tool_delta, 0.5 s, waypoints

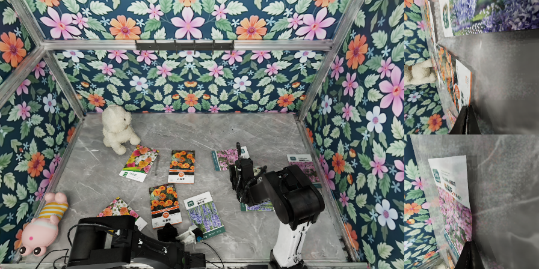R 138 873 520, -14 61 78, 11 79 -60, 2. L -123 872 278, -19 52 83, 12 85 -51, 3. Camera 885, 0 77 63, 100 0 0

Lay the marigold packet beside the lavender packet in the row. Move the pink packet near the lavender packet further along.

R500467482506499501498 L503484475499500498497
